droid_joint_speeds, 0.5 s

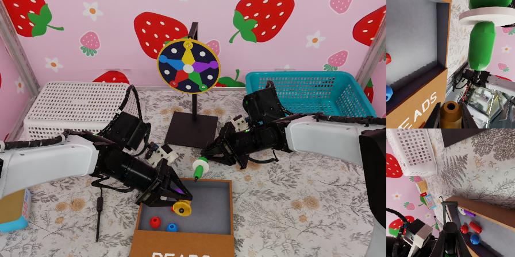R joints 23 104 66 -14 -41 60, 356 -32 122, 16 79 -59, -29 -53 -79, 14. L joints -28 94 55 -27 54 -39, 226 26 127, -18 -83 -53, 6 -55 83, 24. Camera -119 0 714, 69 1 -73, 1 -100 0

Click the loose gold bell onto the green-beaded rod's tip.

[0.00, 0.00, 0.00, 0.00, 0.00, 0.00, 1.00, 0.01, 0.09, 0.07, 0.00, 0.01, 0.02, 0.80]
